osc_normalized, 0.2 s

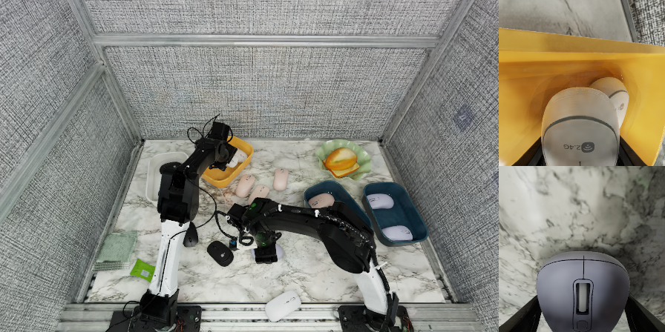R 205 -1 20, -1 -20 -98, 100 3 -1, 78. L 592 153 47, 51 -17 -84, 68 -51 52, 59. Camera -130 69 881, 63 -1 -77, 0 -100 1

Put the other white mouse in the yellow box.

[-0.003, -0.001, 0.000, 0.000, 0.000, 0.000, -0.71, 0.000, 0.002, 0.002, 0.000, 0.000, 0.000, 0.11]
